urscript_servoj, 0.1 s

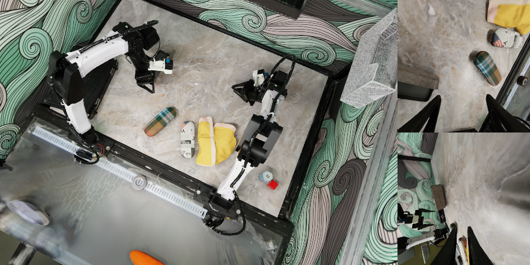R joints -1 130 96 -46 -56 11, 459 -174 72, 12 83 -54, -6 -54 -84, 18. L joints -16 112 93 -77 21 43, 314 145 116, -19 -32 -93, -82 -47 33, 75. Camera 6 -217 1010, 22 11 -97, 43 -90 0
servoj([-0.0209, 2.2665, 1.6742, -0.8015, -0.9841, 0.1984]) # right
rq_move(206) # right
servoj([-0.2837, 1.9468, 1.6311, -1.3518, 0.3701, 0.7451]) # left
rq_move(49) # left

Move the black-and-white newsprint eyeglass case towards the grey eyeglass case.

servoj([-0.0232, 2.2778, 1.6802, -0.8268, -0.9892, 0.1977]) # right
rq_move(208) # right
servoj([-0.4097, 1.8959, 1.5944, -1.2498, 0.5357, 1.0591]) # left
rq_move(48) # left
